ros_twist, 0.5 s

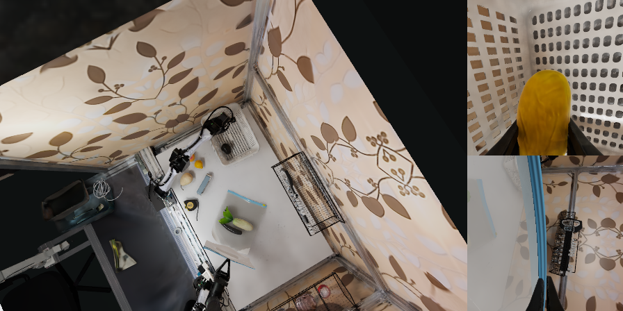R 210 -161 350, 77 59 -24, 18 16 97, 3. L 509 513 51, 19 31 -93, -13 -93 -34, 45. Camera 421 165 1404, 5 9 -99, 87 -49 0

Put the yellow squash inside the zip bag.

right_twist: {linear: {x: 0.000, y: 0.000, z: 0.000}, angular: {x: 0.00, y: 0.00, z: 0.00}}
right_gripper: {position: 0.000}
left_twist: {linear: {x: -0.035, y: -0.188, z: 0.193}, angular: {x: -0.03, y: -0.27, z: -0.26}}
left_gripper: {position: 0.039}
